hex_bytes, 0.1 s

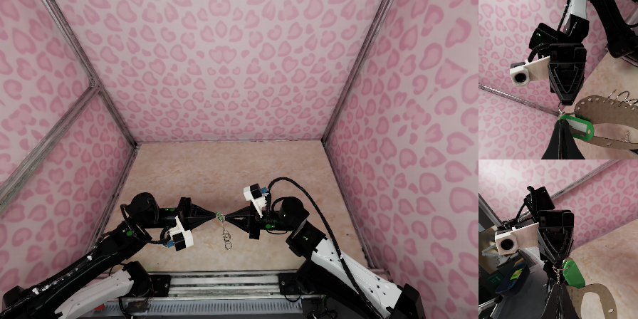R -35 579 249, -100 -2 5, 4 49 87, 2. L -91 572 255, 100 2 6, 1 88 -47, 1. Camera 885, -1 77 64, 100 1 0

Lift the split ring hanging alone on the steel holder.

800800800800809804FFF8038038068037FF7F2FFF
